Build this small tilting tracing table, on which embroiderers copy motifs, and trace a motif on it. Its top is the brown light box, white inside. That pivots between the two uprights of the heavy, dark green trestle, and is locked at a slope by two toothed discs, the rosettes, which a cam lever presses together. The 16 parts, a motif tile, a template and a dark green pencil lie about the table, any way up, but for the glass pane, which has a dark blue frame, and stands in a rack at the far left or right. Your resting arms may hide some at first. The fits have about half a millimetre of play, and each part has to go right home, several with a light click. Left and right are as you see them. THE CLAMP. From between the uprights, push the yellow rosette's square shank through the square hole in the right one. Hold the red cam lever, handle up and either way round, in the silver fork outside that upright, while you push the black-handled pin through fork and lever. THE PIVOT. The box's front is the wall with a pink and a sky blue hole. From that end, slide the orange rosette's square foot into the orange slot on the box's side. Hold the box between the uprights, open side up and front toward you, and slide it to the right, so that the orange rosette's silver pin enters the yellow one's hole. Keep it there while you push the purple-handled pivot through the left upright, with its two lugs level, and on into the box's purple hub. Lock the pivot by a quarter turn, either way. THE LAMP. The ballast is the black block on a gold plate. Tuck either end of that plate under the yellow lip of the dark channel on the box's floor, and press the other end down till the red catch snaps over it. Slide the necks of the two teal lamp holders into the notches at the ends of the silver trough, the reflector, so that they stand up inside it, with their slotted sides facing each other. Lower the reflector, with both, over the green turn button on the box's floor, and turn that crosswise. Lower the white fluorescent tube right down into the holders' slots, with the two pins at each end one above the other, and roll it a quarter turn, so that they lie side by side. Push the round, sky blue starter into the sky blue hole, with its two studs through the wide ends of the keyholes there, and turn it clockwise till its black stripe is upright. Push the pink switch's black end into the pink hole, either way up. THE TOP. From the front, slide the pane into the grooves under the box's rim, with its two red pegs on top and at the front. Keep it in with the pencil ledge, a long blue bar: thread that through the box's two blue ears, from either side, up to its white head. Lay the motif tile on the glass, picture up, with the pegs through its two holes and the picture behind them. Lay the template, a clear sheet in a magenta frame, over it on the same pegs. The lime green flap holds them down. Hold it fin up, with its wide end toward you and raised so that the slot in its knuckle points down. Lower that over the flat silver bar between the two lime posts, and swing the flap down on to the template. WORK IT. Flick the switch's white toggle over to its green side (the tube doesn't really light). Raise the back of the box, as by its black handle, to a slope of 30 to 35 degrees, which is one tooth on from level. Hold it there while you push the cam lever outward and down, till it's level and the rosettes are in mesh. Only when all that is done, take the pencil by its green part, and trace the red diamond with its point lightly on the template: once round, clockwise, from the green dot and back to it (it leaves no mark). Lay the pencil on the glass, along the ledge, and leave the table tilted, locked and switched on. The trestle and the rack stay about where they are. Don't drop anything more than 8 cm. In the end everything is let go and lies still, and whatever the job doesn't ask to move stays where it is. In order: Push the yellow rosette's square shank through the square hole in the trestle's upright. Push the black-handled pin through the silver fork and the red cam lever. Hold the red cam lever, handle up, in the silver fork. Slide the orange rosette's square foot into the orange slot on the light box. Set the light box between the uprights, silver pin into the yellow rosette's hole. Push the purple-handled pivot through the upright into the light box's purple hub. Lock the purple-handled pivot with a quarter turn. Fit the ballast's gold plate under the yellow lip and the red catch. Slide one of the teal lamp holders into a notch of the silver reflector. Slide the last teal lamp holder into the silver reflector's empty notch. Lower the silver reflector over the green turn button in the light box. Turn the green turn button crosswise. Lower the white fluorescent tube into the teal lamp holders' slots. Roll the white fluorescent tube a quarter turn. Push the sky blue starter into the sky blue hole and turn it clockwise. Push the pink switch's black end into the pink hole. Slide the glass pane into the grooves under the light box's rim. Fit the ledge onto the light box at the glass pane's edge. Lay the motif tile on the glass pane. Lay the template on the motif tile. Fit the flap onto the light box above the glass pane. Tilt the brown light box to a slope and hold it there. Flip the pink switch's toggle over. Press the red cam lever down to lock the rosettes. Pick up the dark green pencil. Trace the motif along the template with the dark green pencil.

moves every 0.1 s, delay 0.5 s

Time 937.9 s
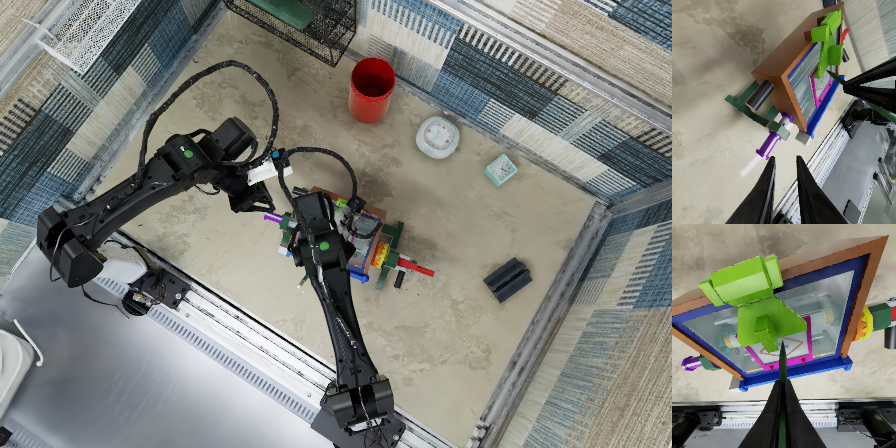C580 R495756283510598517581502441007 L463752305555579474530452417021

R485488500506481505495 L462490515515494502500
R485492500506479505495 L461490515515493503500
R486493502506481505495 L467494511513494503500
R485493505508478505495 L471494509512495503500
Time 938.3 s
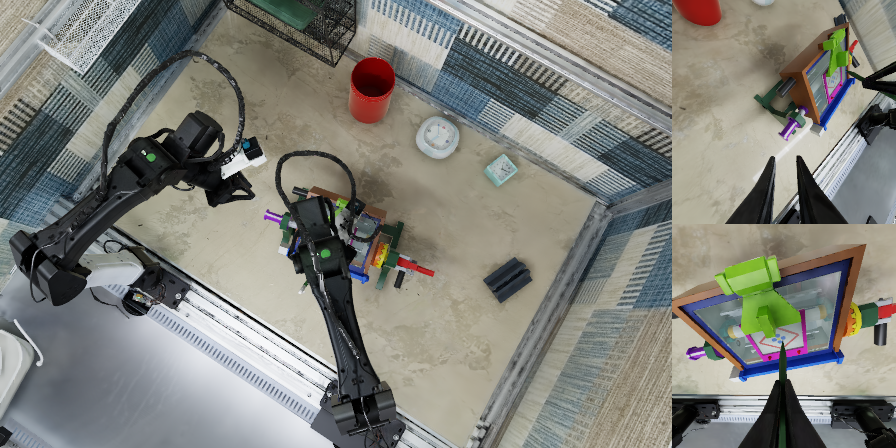C580 R495752281509598519584503445007 L452747312559580491536464414021

R485493506509475506495 L474496507510496503500
R484493506510471505495 L480499506507497503500
R484492507512470505495 L488501503504499503500
R484492508514469505495 L495503500502500502500
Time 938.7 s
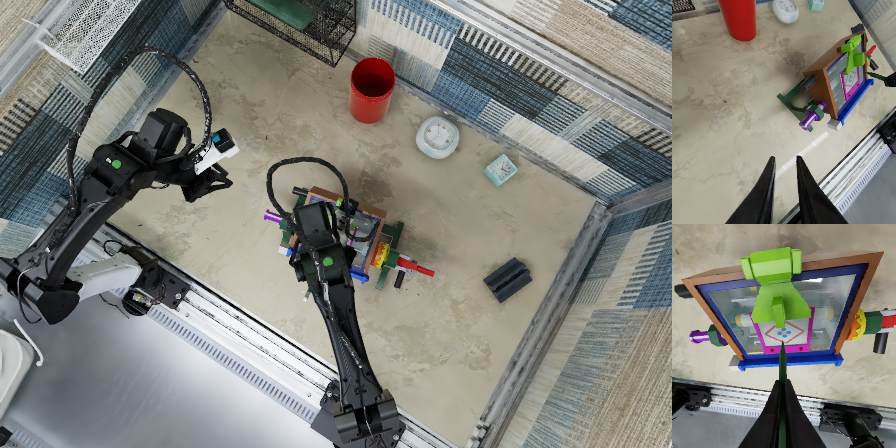C580 R494751279505598522590505458007 L441742317559580508544477413021

R484492508514469505495 L496503501
R484491510515468504495 L496503501
R483490511516468504495 L497502501
R483491509517468503495 L497502501
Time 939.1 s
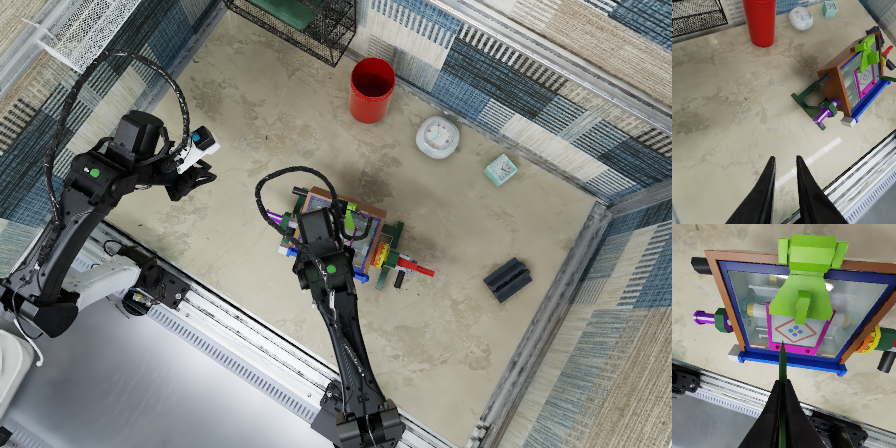C580 R492753279498597525597508478007 L434740319558579518548485413021

R483490509518469503495 L498500501
R483489509519469502495
R483488510520469502495
R484488509521470501495
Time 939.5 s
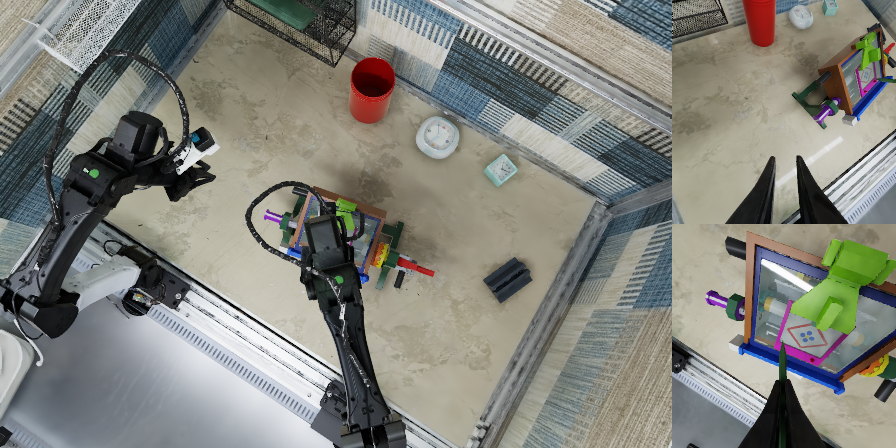C580 R491755278489594532599509508007 L434740319557580518548486413021

R484488509521470501495
R484488508521470501495
R484487509522470500495
R484487508523470500495
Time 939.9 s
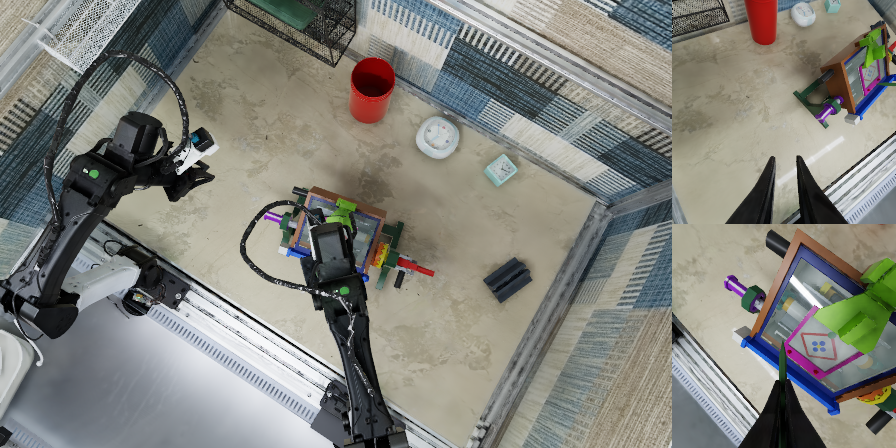C580 R490757278482591537595507530007 L433741319557580519548487413021

R483486507523471499495
R484486507524471499495
R484486506524471498495
R485486506525472498495
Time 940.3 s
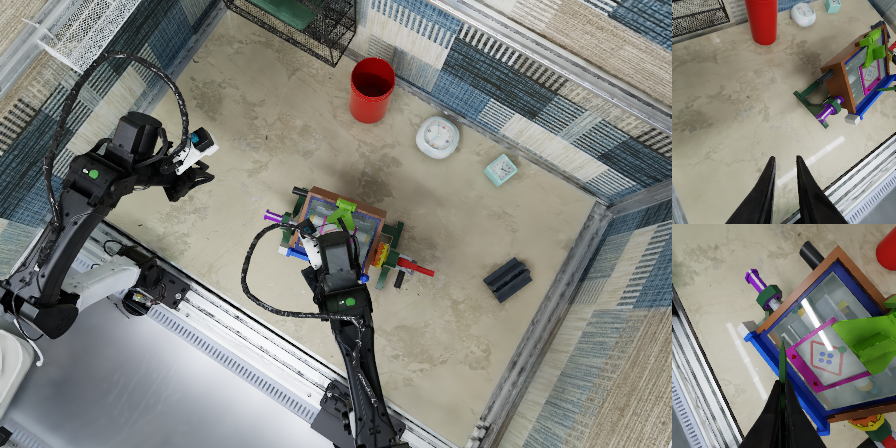C580 R490759277474587543585499553007 L433741319556580519548487413021

R484486506525472498495
R484486505526472497495
R485487505526473497495
R486488507523477498495
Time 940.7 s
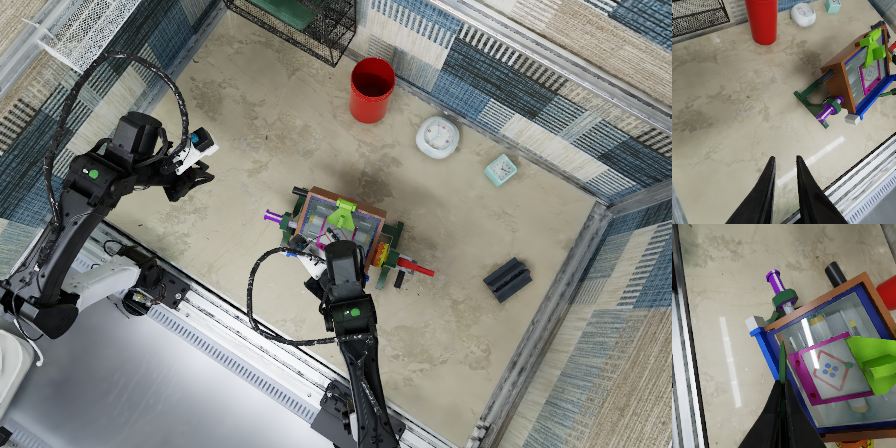C580 R489761277466580549568484572007 L433741319556580519548487413021

R487488509519482500495
R488487511516485501495
R489489510514487501495
R489491509513488502495
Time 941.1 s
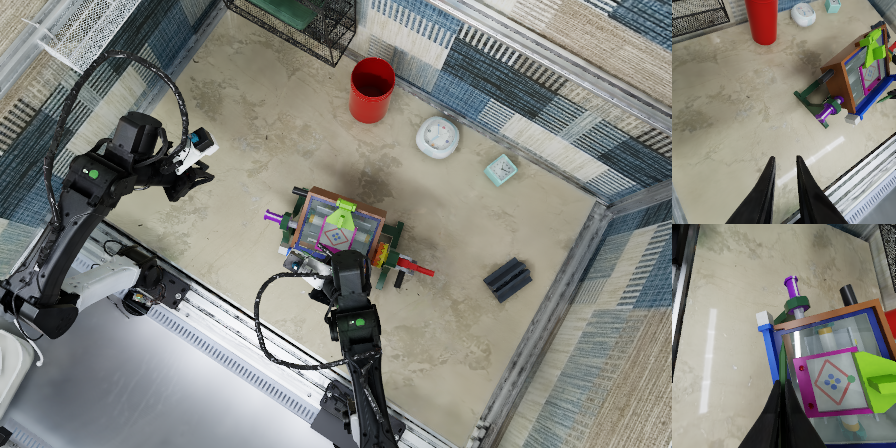C580 R488763275460574554550468581007 L433741319556580519548487413021

R489494508511488502495
R489492507509490503495
R489489507508492503495
R489489506506493503495
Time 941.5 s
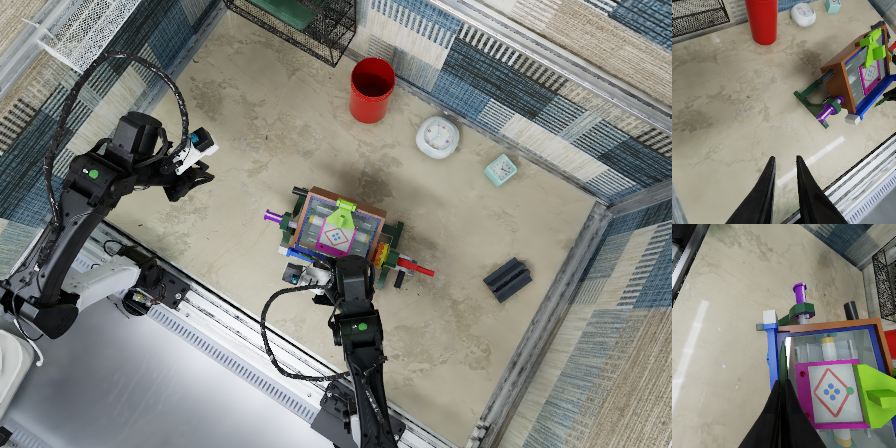C580 R488764277456570557539458582007 L433741319556580519548487413021

R489491505505494504495
R489491504504494504495
R489491504504494504495
R491493503503495503495
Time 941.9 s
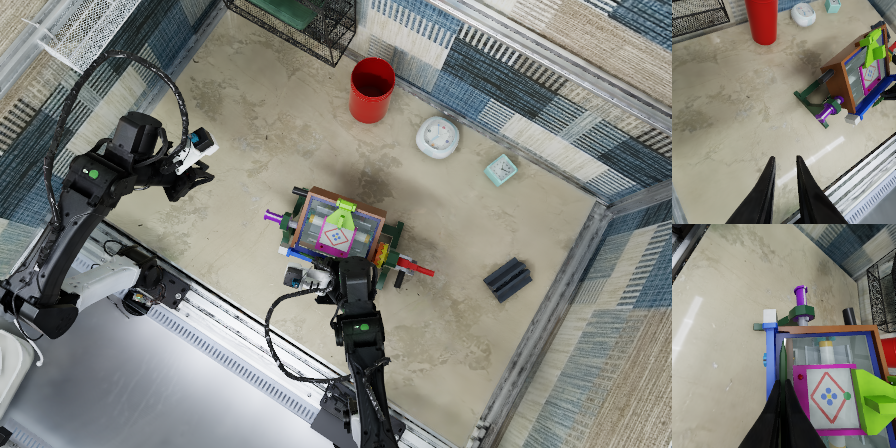C580 R488765278455567559534452581007 L433741319556580519548487413021

R493494503503496502495
R496495503502498501495
R498495502
R499497502
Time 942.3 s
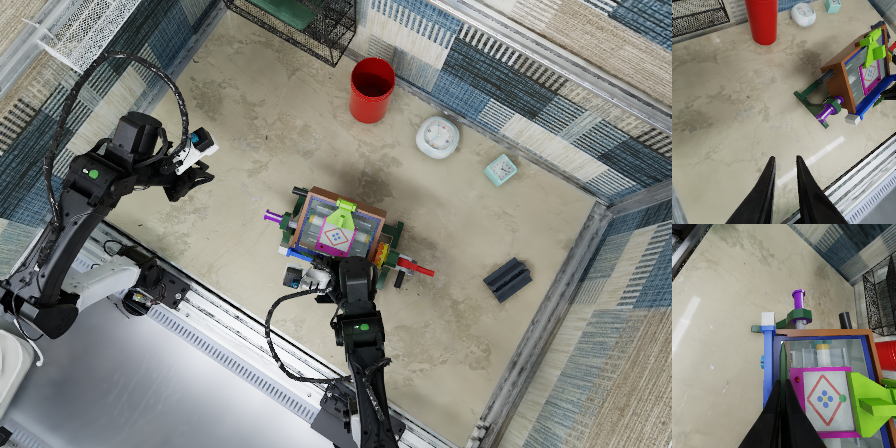C580 R487764278453565559533451581007 L433741319556580519548487413021

R500497502
R501497502
R501497502
R501498501
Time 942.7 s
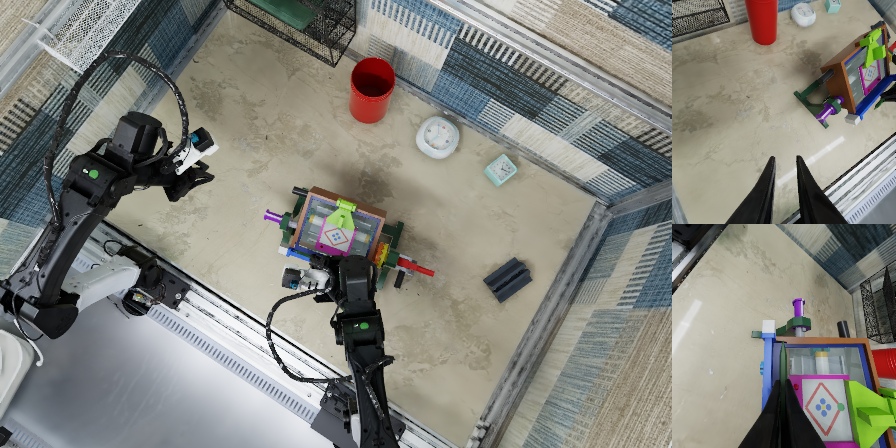C580 R486764278450563559532450581007 L433741319556580519548487413021

hold
hold
hold
hold
hold
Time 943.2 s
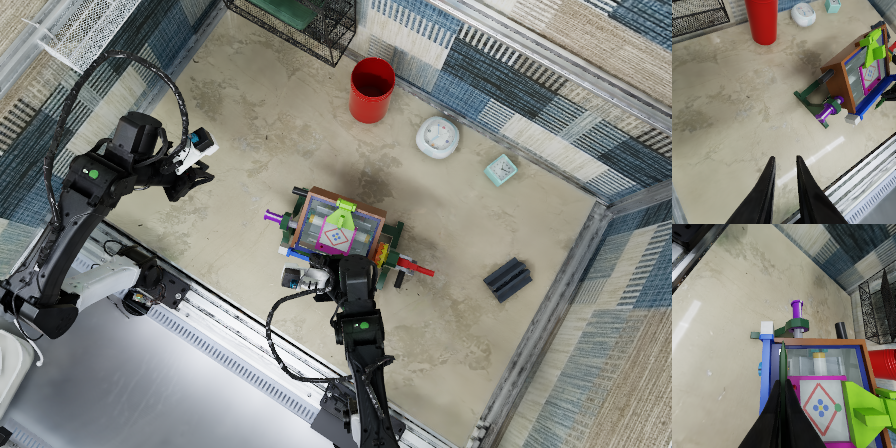C580 R486763279450563559532450580007 L433741319556580519548487413021

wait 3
R501504502
R501507505
R502511506
R502511507
R502508505
R502507504
R502508503
R502510502
R503512502
